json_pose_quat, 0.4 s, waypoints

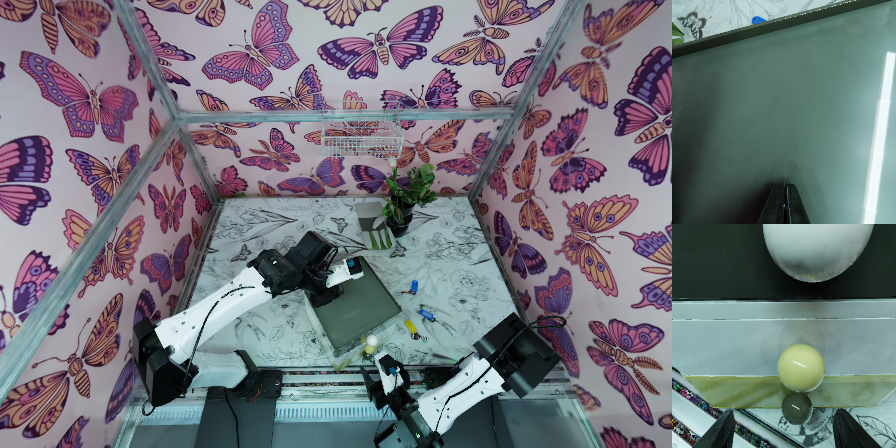R 29 -50 91, 82 45 -36, 48 -88 -2, 63. L 178 38 223, 14 -58 -81, -98 -21 -1, 0. Camera -153 47 902, 64 0 -77, -1 -100 -1
{"right": {"position": [0.029, -0.050, 0.091], "rotation": [0.147, -0.800, -0.200, -0.547], "gripper": 0.063}, "left": {"position": [0.178, 0.038, 0.223], "rotation": [0.190, 0.739, -0.598, 0.246], "gripper": 0.000}}

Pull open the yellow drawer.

{"right": {"position": [0.044, -0.043, 0.042], "rotation": [0.150, -0.786, -0.197, -0.566], "gripper": 0.060}, "left": {"position": [0.174, 0.041, 0.219], "rotation": [0.189, 0.743, -0.598, 0.233]}}
